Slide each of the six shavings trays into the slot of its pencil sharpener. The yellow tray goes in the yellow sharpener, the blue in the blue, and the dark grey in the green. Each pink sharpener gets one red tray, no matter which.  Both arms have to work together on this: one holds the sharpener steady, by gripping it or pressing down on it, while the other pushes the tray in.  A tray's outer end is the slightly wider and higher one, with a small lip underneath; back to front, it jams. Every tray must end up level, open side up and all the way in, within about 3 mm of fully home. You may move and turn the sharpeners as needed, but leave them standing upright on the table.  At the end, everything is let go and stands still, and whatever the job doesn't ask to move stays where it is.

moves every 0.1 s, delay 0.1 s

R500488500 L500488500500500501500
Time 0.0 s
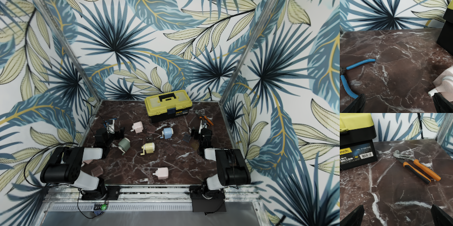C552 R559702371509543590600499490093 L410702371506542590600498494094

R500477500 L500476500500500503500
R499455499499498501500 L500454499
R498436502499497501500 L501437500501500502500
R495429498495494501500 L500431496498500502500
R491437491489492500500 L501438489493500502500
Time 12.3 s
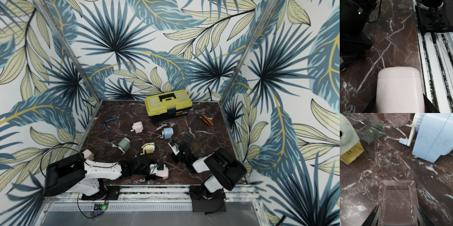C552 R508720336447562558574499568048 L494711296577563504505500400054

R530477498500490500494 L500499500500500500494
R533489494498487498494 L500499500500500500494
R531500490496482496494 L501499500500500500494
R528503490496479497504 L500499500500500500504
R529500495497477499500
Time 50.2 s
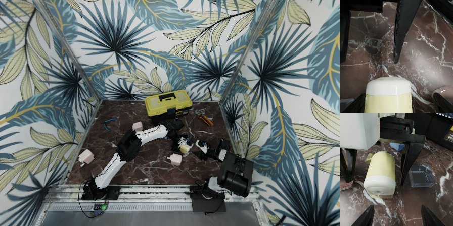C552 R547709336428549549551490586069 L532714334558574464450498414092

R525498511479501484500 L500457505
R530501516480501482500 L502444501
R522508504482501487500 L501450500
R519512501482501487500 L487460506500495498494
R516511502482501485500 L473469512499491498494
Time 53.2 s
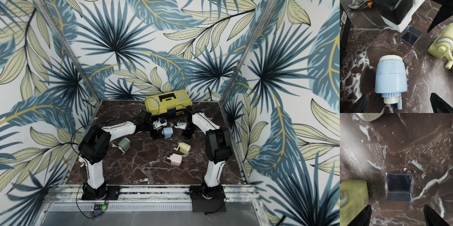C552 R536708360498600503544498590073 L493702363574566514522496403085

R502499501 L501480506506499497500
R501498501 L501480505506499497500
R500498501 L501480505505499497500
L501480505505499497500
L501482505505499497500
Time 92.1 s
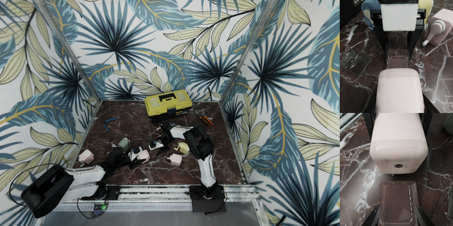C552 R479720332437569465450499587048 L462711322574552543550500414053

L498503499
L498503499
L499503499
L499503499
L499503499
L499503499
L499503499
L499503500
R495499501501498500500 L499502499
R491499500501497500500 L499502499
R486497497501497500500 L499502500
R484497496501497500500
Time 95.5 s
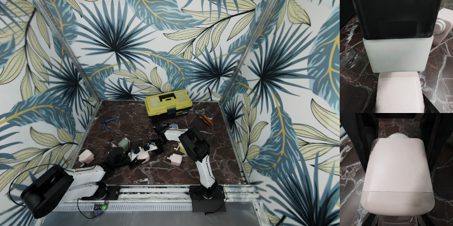C552 R469720326439569462447500585053 L462711322574552543550500414053

R500502501500501500518
R501502502
R513503509498500502500
R525504516497499505500
R529504518496498506500
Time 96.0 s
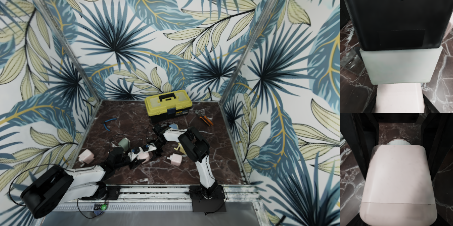C552 R469720326438568461447500585075 L462711322574552543550500414053

R530502517496498507500
R518499506498496505500
R508497497499495504500
R502498493499496502494
R502499494499497501494
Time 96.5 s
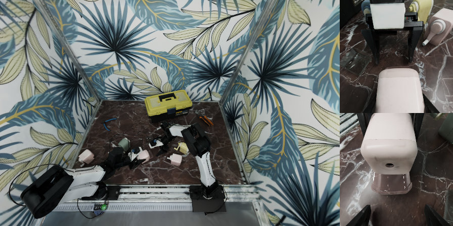C552 R477721333434563460448499585074 L462711322574552543550500414053

R502500495499498501488
R501501495499498500488
R500501495499499500488
R499502495500499500488
R496501495500499500488
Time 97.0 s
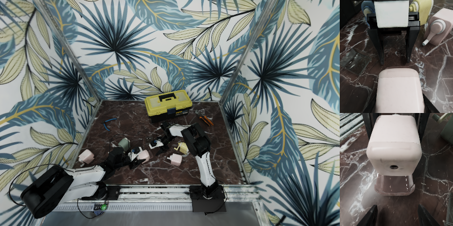C552 R477720332434562458446499584054 L462711322574552543550500414053

R494501494500500500488
R489501491500500500488
R486501490500501500488
R489501491499501499488
R491501492499502499488
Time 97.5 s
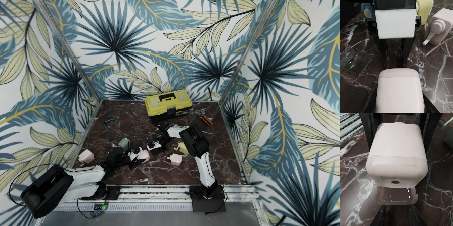C552 R473721330434562457444498583031 L462711322574552543550500414053

R492500495499503499490
R493500495499503499494
R493500494
R493500494
R493499495
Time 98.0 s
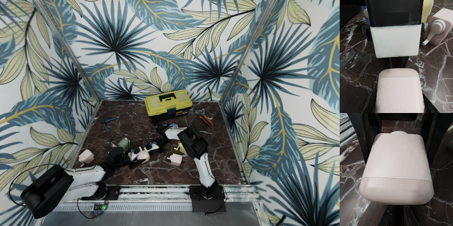C552 R470721327434562457445499583019 L462711322574552543550500414053

R493499495
R494499495
R494498495
R494498495
R495498495
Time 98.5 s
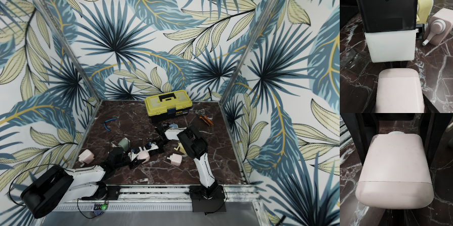C552 R469721327434562457447502584019 L462711322574552543550500414053

R495498495
R495498495
R495497495
R495495495
R495494495
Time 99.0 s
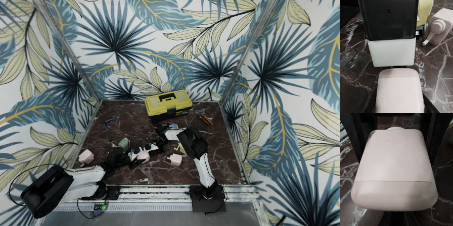C552 R469722327435563458447502585019 L462711322574552543550500414053

R495494496501498502500
R495494496500498503500
R495494496500498503500
R495494496500498503500
R500494499500498503500
R504493502500498503500
R510489506500498503500 L500500500500500500540
R516485510500498503500 L500499500500500500540
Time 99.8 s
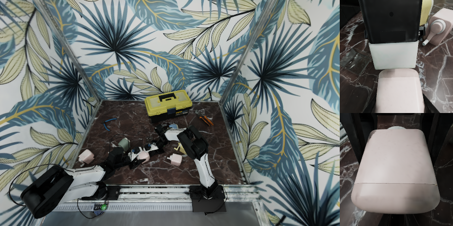C552 R469722326435564458447501584019 L461713322572555542551500414069

R519473518501504502540 L503494502502501497524
R521461527502510500540 L508483506506501493500
R517463527502510500536 L509481506506502493500
R515468531502515498516 L509473506506501493500
R513478535500520495509 L508466505505501494500
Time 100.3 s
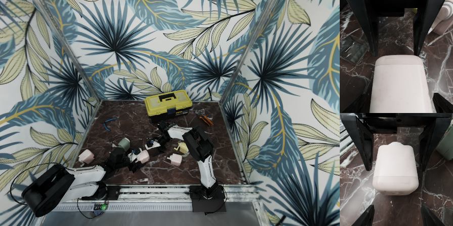C552 R472713330432563462449497586069 L460715321570558541552499414093

R509486541500524493500 L506456504503501495500
R507489548502526492500 L505453503500501497500
R508494541502522493500 L503468500497501499500
R507497544502522494500 L486485500494497501494
R505496548503523494500 L471498502493492502494
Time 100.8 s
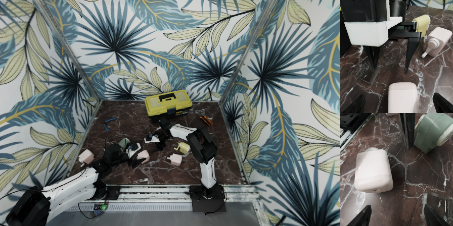C552 R472709337430566474467502594074 L462697324574549546551504414092

R506496546504520495500 L471499504494492502494
R505495547504518496500 L470494507498491500500
R505496547504517496500 L468497509498489500500
R506498544503515496500 L469497511498489500500
R508503536502512496500 L468497511499488499500
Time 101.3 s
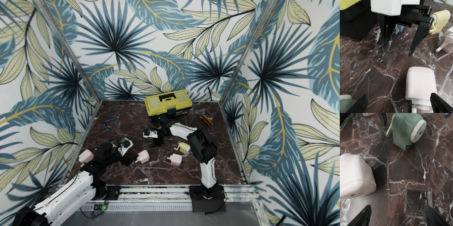C552 R469706346428569487483501598074 L448697327564553556565501424086

R511508528501510496500 L467497512499487499500
R513510523501508496500 L472497510500488499500
R513509522501507496500 L474498509500490499500
R513509521501506496500 L476498509500491499500
R513509521501506497500 L476499509500491499500
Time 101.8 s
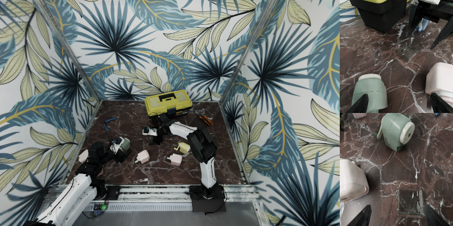C552 R469706349429569491487500599074 L435697332552553567579501438086

R511507518501505497500 L481498508500493499500
R506503511501503498500 L489498505500497499500
R501500505 L491498505500498499500
L492496505
R499500498 L491495505502499500500
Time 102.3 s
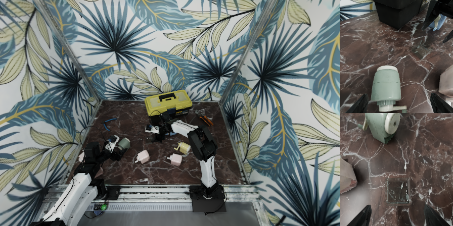C552 R473708355430571496493499600074 L427698335545554571585500447086

R499500497 L492493506
R499500497 L494492506503500500500
R499500498 L494492506
R499500498 L493490507503499499500
R499500498 L495489507503500499500
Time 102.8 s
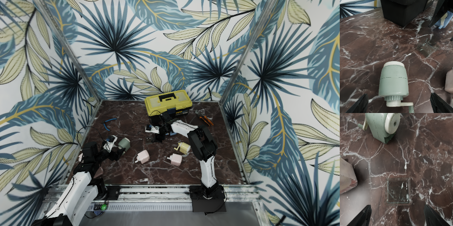C552 R473708355430572496493500600074 L424699335543555572586499449086

L498488506504501499500
L500488506504501500500
L501487506504501500500
L501487506504501500500
L500487506504501500500
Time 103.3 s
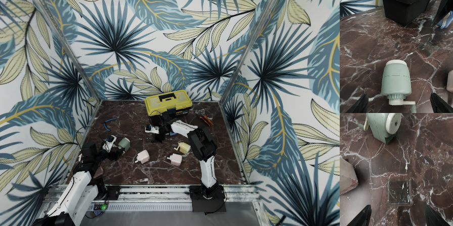C552 R472708354430572495493500600074 L423699336542555572587499450086

L500489506504501500500
L501493504
L500497502
L500498502
L500498501
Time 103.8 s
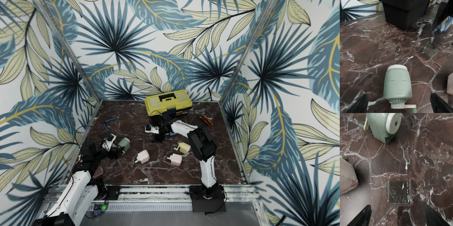C552 R472708354430572495493500600074 L423697337543553573586500449086

hold
hold
hold
R496507500 L502505505
R492513501 L504512510
R488522501 L507522516
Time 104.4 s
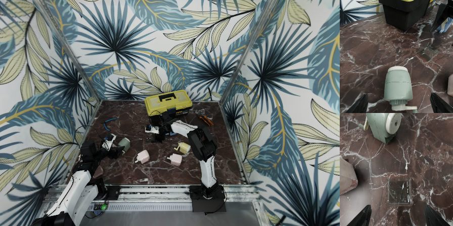C552 R472708354430572495493500600074 L423697338544552574586501449086

R486528502 L509531518499500500500
R489527503 L507533515
R492524505 L504528512502497500500
R496518504 L501517509504497501500
R498515503 L500509507506497501500
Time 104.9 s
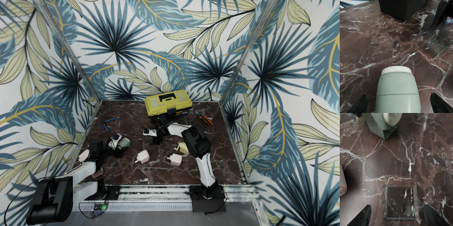C552 R468718354430571493491501600074 L426709343546556569584497447086

R500511501 L499504503504497500500
R501509500 L500505498502498500500
R502508499 L500505496
R502508498 L500508494
R503508498 L500510492497498500494
